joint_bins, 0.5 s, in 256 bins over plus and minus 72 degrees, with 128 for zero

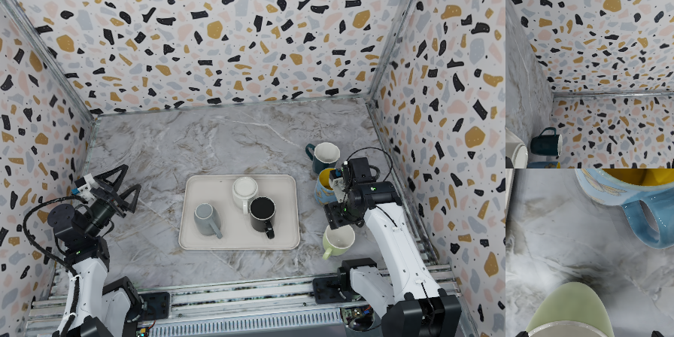R joints 1 53 46 -69 -1 -9, 170 -299 133, 24 1 -97, 19 -98 4, 72. L joints 22 46 16 29 55 -89, 280 270 243, 84 -54 0, 0 0 100, 95. Camera -171 -40 943, 54 -2 -84, -8 -100 -2

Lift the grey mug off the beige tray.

177 140 133 141 132 154 195 128 128 128 128 128 128 255
